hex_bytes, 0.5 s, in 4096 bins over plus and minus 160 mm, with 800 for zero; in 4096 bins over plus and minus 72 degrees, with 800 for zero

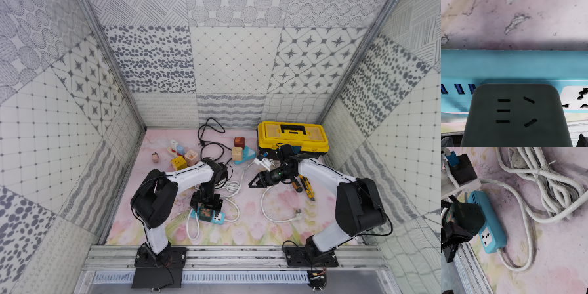R 164 734 381, -78 62 -8, 53 72 45, 88. L -58 794 278, -8 93 -36, 98 0 -21, 83. Camera 868, 1 78 63, 100 -1 0

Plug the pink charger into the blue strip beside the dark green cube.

8008008008008008000008B769255680DA168192A0
